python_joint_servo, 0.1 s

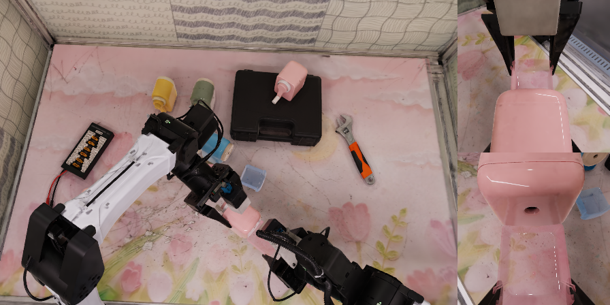R joints 55 55 38 -31 1 1, 163 -72 146, 38 54 -75, 81 -59 -1, 54. L joints -31 110 91 -77 53 98, 227 16 179, -47 -67 -58, -81 58 0, 54. Camera 77 22 911, 35 1 -94, 5 -100 0
right.servo_j([0.966, 0.968, 0.667, -0.537, 0.013, 0.013])
right.gripper.move(0.054)
left.servo_j([-0.543, 1.916, 1.583, -1.339, 0.927, 1.705])
left.gripper.move(0.054)

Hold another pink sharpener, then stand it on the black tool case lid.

right.servo_j([0.968, 0.975, 0.682, -0.528, 0.010, 0.012])
right.gripper.move(0.013)
left.gripper.move(0.013)
